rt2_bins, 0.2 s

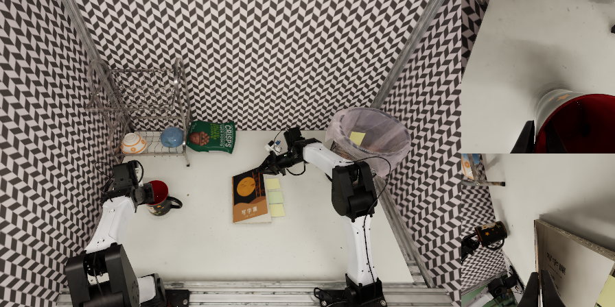R 447 -43 82, -2 83 -56, 1 -56 -83, 2. L 323 392 113, 54 14 -83, 24 -97 -1, 10. Camera -115 69 877, 63 1 -77, 0 -100 -1

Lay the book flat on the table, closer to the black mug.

0 128 129 129 128 128 128 255 128 128 128 128 128 128 255
